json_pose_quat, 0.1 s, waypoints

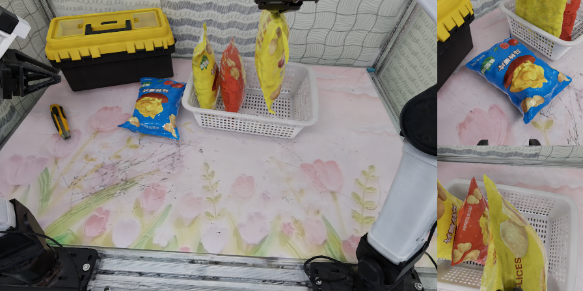R 394 -115 344, 65 1 -76, 5 -100 3, 5. L 328 344 215, 56 -69 -46, -77 -64 2, 31. Camera -122 -27 556, 63 2 -77, 5 -100 2
{"right": {"position": [0.394, -0.115, 0.344], "rotation": [0.005, 0.939, 0.029, 0.343], "gripper": 0.005}, "left": {"position": [0.328, 0.344, 0.215], "rotation": [0.229, 0.774, -0.360, 0.468], "gripper": 0.031}}

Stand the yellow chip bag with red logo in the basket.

{"right": {"position": [0.428, -0.124, 0.346], "rotation": [0.028, 0.923, -0.040, 0.382], "gripper": 0.002}, "left": {"position": [0.328, 0.343, 0.215], "rotation": [0.231, 0.773, -0.359, 0.468]}}
